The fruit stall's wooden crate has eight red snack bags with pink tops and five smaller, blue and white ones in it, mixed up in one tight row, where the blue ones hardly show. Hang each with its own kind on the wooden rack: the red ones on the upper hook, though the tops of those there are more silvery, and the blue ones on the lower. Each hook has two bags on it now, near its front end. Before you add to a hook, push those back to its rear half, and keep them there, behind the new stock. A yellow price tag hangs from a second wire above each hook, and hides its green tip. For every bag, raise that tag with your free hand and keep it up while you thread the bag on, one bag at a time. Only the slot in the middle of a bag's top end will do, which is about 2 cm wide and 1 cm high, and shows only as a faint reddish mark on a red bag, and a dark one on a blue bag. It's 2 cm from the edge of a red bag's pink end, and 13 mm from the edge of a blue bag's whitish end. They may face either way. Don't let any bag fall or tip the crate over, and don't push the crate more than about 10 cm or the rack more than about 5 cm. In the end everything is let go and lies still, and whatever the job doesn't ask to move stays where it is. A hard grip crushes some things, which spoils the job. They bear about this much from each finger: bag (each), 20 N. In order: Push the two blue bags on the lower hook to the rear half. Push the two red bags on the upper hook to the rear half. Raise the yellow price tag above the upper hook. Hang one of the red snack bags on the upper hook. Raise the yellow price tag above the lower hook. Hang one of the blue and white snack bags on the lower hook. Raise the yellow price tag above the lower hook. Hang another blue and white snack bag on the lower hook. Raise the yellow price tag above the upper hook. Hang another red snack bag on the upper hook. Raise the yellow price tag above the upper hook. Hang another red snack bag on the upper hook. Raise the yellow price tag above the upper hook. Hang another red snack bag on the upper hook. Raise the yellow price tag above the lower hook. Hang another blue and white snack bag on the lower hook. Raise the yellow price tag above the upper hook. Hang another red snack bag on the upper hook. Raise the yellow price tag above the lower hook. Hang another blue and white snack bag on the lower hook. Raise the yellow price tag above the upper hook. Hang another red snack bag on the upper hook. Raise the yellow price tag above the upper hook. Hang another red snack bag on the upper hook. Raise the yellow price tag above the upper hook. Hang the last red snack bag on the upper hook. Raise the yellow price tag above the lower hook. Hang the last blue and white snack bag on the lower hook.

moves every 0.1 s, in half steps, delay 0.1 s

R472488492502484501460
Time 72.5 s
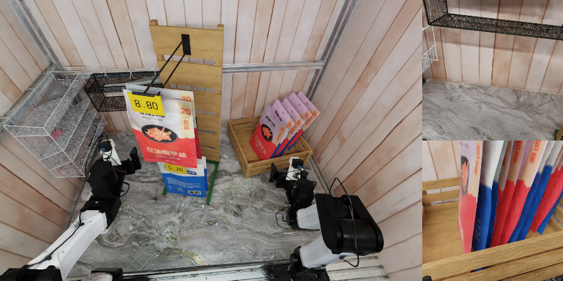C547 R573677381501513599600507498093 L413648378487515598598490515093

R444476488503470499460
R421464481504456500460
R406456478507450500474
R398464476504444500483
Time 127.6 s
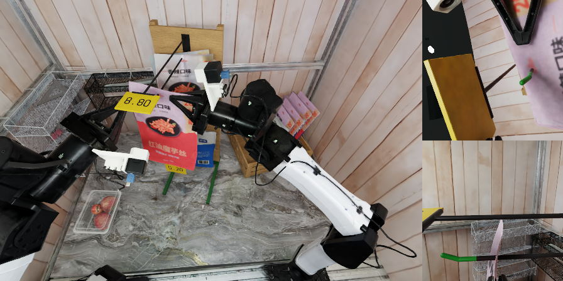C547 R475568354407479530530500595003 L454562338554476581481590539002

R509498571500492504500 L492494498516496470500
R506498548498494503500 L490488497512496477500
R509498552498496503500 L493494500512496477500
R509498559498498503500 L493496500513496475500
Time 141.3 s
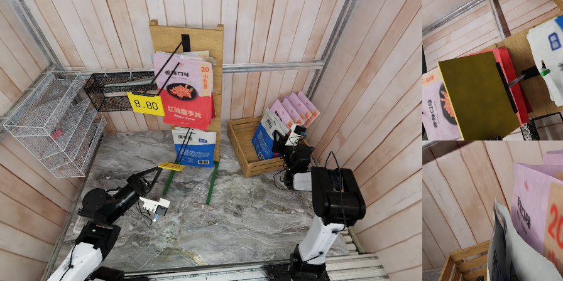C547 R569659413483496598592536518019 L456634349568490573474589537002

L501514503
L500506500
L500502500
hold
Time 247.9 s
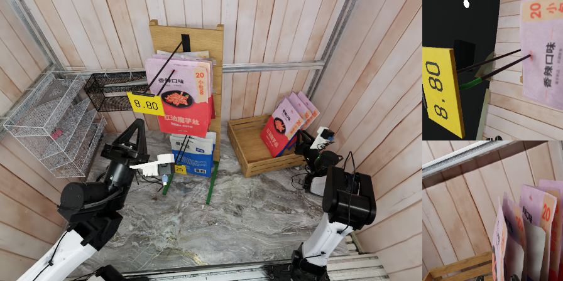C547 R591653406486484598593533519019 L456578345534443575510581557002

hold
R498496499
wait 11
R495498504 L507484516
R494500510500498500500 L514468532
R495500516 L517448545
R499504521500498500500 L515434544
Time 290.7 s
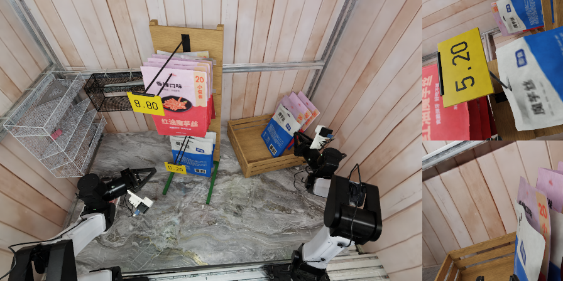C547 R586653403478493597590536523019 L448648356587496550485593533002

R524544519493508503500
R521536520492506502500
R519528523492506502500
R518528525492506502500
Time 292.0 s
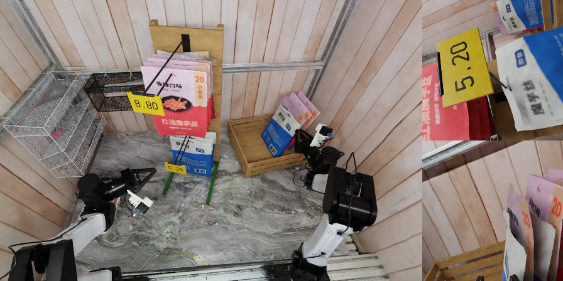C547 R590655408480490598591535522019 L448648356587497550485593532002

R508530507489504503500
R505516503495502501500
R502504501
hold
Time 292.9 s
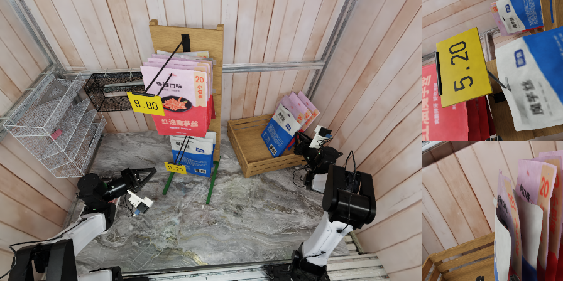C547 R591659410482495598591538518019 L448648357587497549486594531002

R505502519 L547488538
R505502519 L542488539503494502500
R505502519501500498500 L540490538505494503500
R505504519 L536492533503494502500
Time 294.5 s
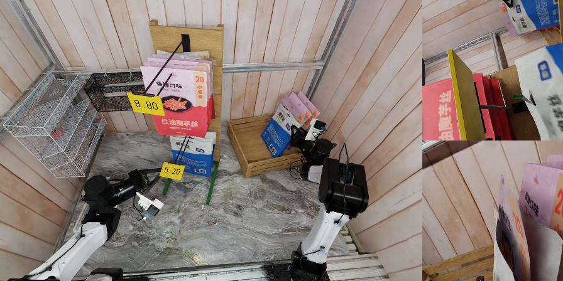C547 R589658420481493598590538520019 L457640351585495553484592535002

R488512521493502512500 L501496491502484501500
R489512510492502509500 L501494491506482501500
R492510505496500507500 L501492491508478502500
R492506502 L499492495508476502500
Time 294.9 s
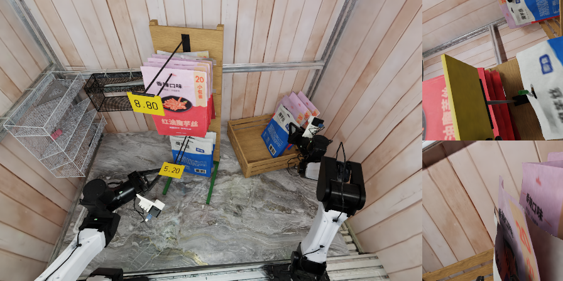C547 R588659423484495599589541517019 L457639350580494559481592534002

R490504501 L498492496508474502500
R490504501 L496492500508474502500
R490502501 L493494500508474502500
R493502500 L493494500508474502500
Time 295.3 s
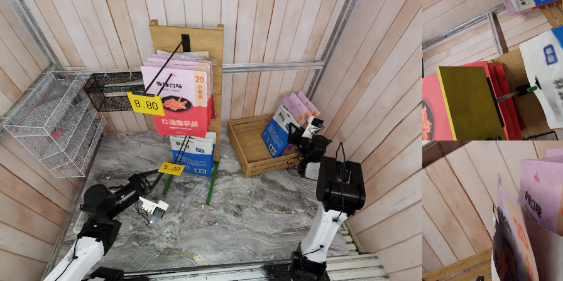C547 R588659423484495599589543517019 L458637349575493566478591535002

R496500500 L493496500508478502500
L495498501505484503500
L493500503503490502500
L495500501503494502500
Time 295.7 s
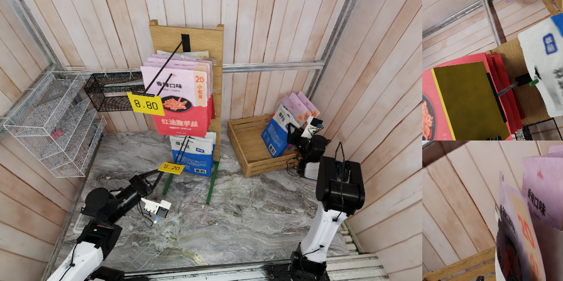C547 R587660424483495598588543517019 L457636349569493572474590535002

L498496496504496500500
L499496497506498501500
L500496496
L502496497
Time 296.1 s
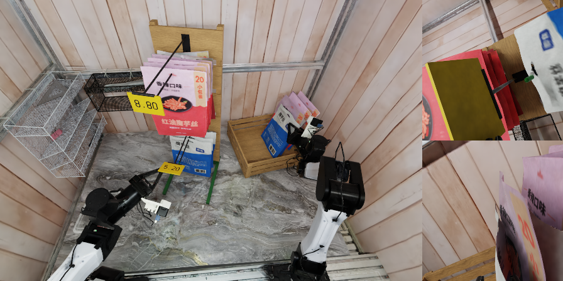C547 R587660424483495598588543517019 L457637349568493573473590534002

L502494497
L502492497
L502494497
L501496498
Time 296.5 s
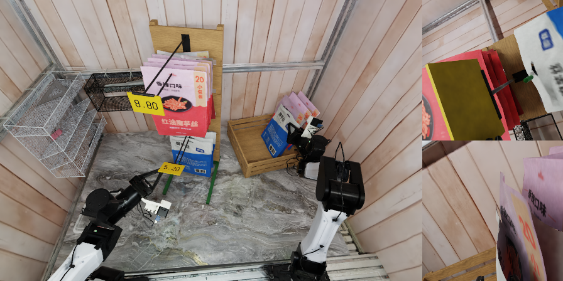C547 R587659423483495598588543517019 L457637349568493573472589535002

hold
hold
hold
hold
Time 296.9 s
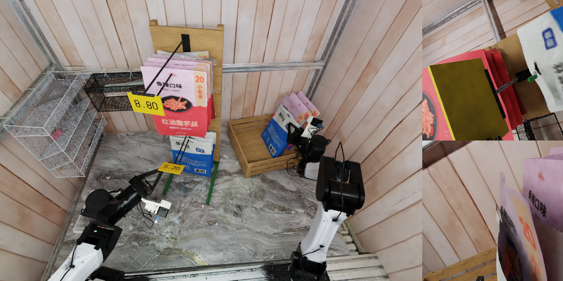C547 R587659423483495598588543518019 L457636349568491573472589536002

hold
R500502500498500499487
R500502500498500499487
R500502500498500499494
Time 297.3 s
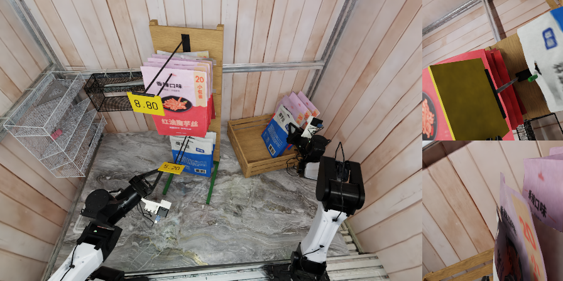C547 R587659423483495598588543518008 L457636349568491573472589536002

hold
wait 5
R500480500
R500460500
R496420500
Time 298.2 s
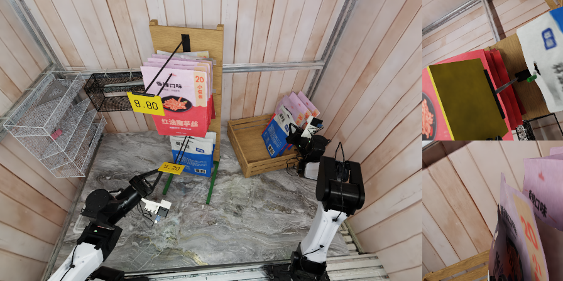C547 R587659424483495598588543517003 L457636349568492573472589536002

R493380500
R490342501505500499500
R488318500511500497500
R486320496510500499500
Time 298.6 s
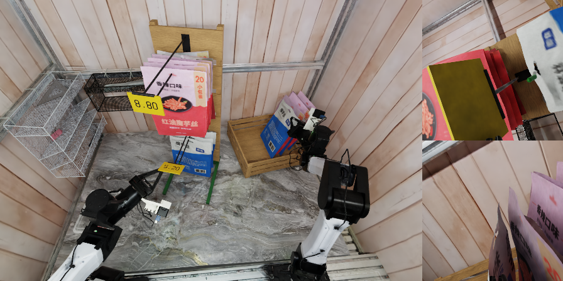C547 R586647424483499598588544516003 L457636349568492573472589536002

R485336493507500500500
R475380468505494499500
R464416443505488499500
R464444439507486497500
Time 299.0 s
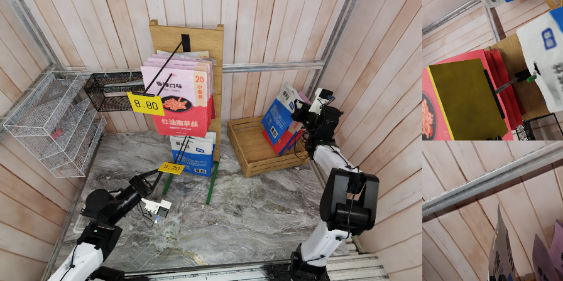C547 R583626424482496598588543518003 L457636349568492573472589536002

R456462429508480495500
R450472424510476495500
R444476411513472494500
R454466428516478493500
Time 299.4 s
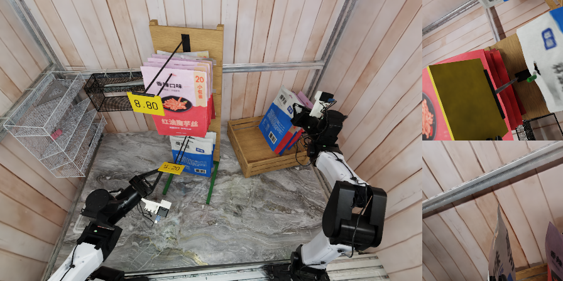C547 R578626414475499597587544523003 L457636349568492573472589536002

R455454427520476493500
R453450423524476491500
R445456409524472491500
R456452425523478493500
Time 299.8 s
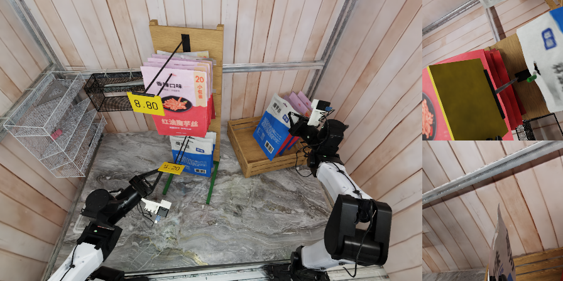C547 R572628404465499594584543533003 L457636349568492573472589536002

R456452425526476492500
R454456421523476493500
R448466408523472493500
R458462426521478492500
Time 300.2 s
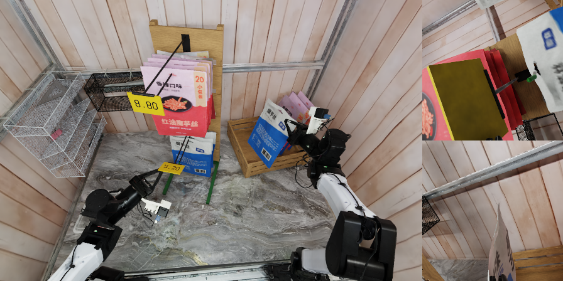C547 R565627394455496589581540543003 L457636349568492573472589536002

R458462426523478493500
R456466422521476492500
R447476410520472493500
R457472428519478492500
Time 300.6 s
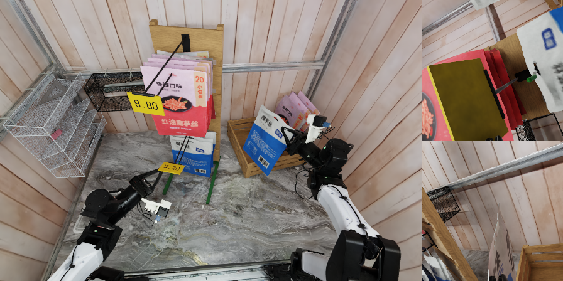C547 R559627384446493584577537552003 L457636349568492573472589536002

R455472427519476492500
R451476422517476494500
R445484409516472493500
R455482427515476495500
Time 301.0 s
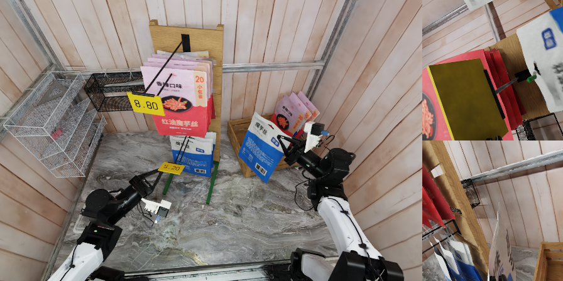C547 R553626373438491578572533561003 L457636349568492573472589536002

R457482428515476495500
R456492425512476496500
R447496413512474496500
R457490428512478496500
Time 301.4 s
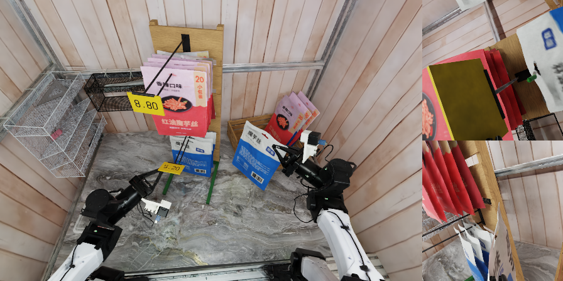C547 R547626363429489570565528570003 L457636349568492573472589536002

R455494431509478496500
R453506435505476496500
R444514427505474496500
R438518428508474495500
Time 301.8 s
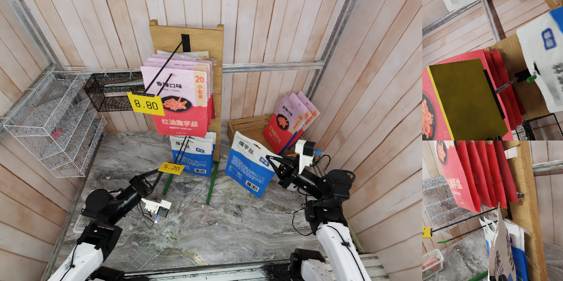C547 R539626352421487560557523579003 L457636349568492573472589536002

R433522432509474493500
R438526444509476493500
R438530460508482495500
R438534472508484495500
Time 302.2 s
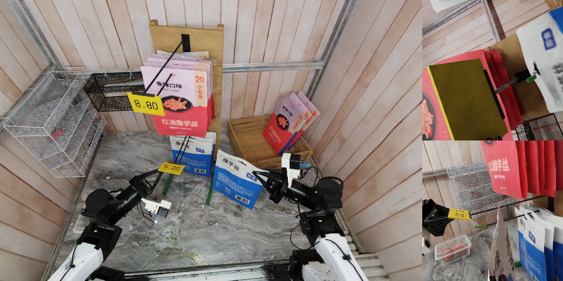C547 R527630341412488545543519588003 L457636349568492573472589536002

R434536477509486496500
R434532489512488496500
R434532498514492497500
R433524502517492499500
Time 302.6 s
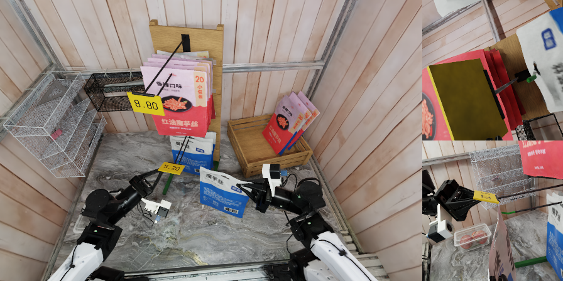C547 R515638335406492532530519593003 L457636349568492573472589536002

R431512506520496502500
R430502512522498506500
R438488514523500509500
R436478525523502512500
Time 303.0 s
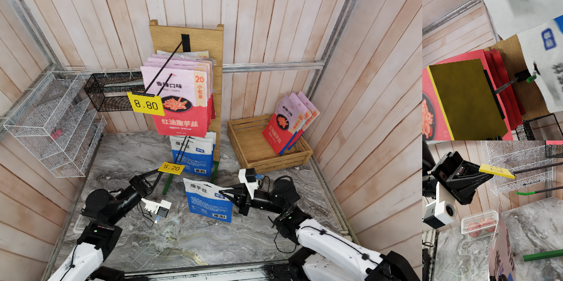C547 R501648336403498525524519595003 L457636349568492573472589536002

R434464533524504514500
R436450534526504515500
R433442537525506517500
R436442536522506518500
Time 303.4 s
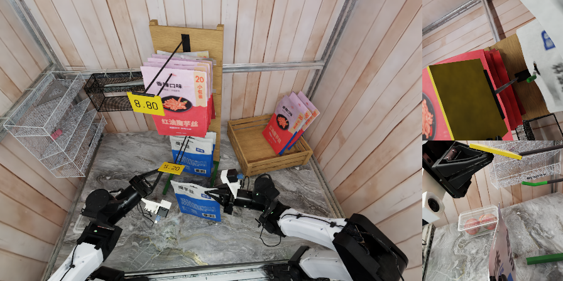C547 R490654339403500523523517596003 L457636349568492573472589536002

R436450536519506516500
R460454527517506515500
R467454524515504514500
R471454522514504515500
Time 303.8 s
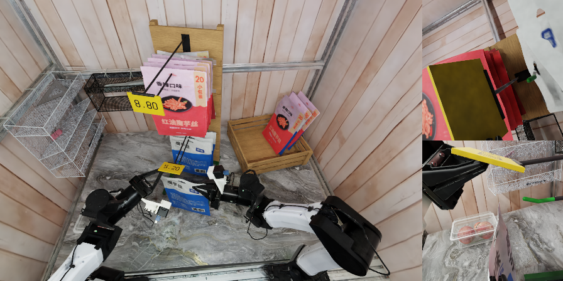C547 R480653343403499524523515596003 L457636349568492573472589536002

R467454520514502515500
R472458516512502514500
R476458513512502514500
R480456514512502514500
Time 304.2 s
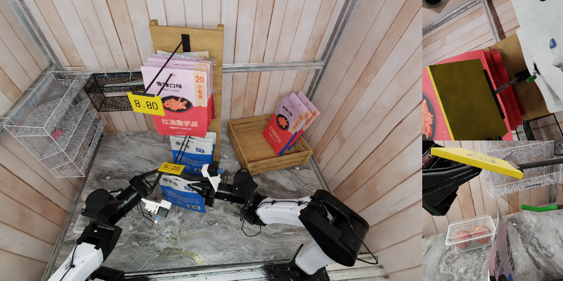C547 R476654346403498524524514596003 L457636349568492573472589536002

R481456512512502512500
R481456512512502512500
R479458511512502512500
R484466511510500511500
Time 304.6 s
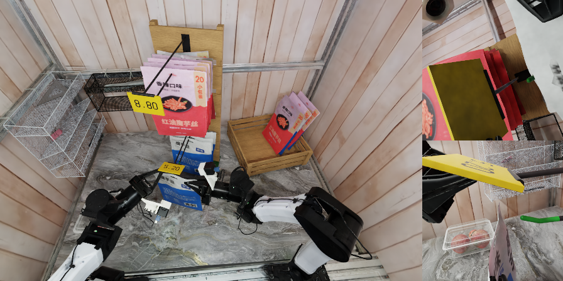C547 R473653347403497525524513596003 L457636349568492573472589536002

R490468508508500510500
R494464506510500511500
R497460505509500512500
R497460505509500512500
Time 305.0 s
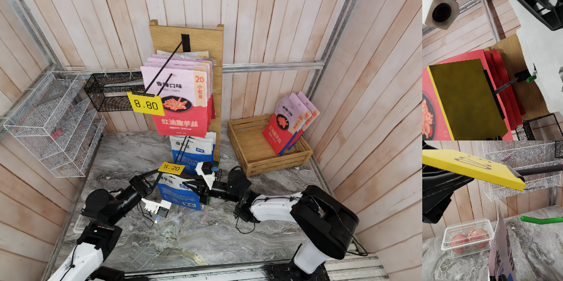C547 R472653348403497525524513596003 L457636349568492573472589536002

R498460503509500512500
R498464503508500510500
R499476502505500508500
R500486500
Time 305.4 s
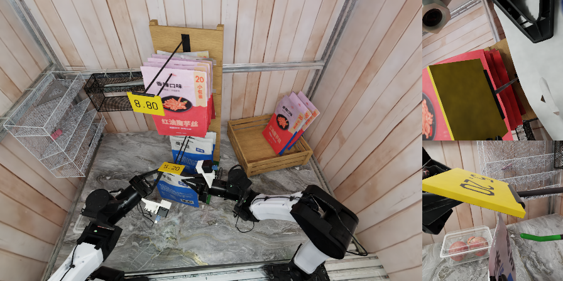C547 R471650348403493525524511597003 L457636349568492573472589536002

R500496500
hold
hold
hold
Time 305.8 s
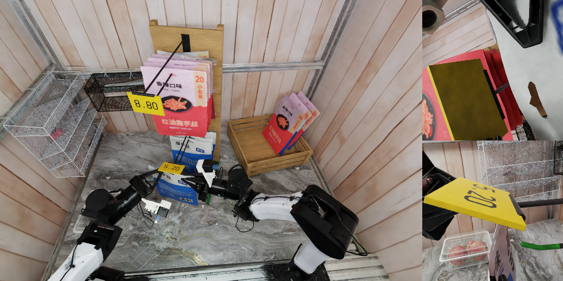C547 R471648348403491525524510597003 L457636349568492573472589536002

hold
R504502505498502499500
R508502510
R507504511498504499500
R509504512
R511504516500506500500
R513504517
R513504517
R513504517498506499500
R511506516
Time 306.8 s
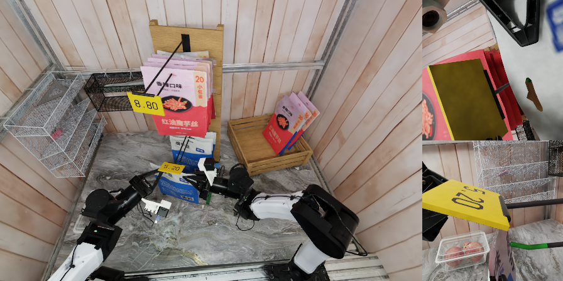C547 R473648350404491527526510596003 L457636349568492573472589536002

R511506516498506499500
R513508517498506499500
R511508516498506499500
R513508517499506497500
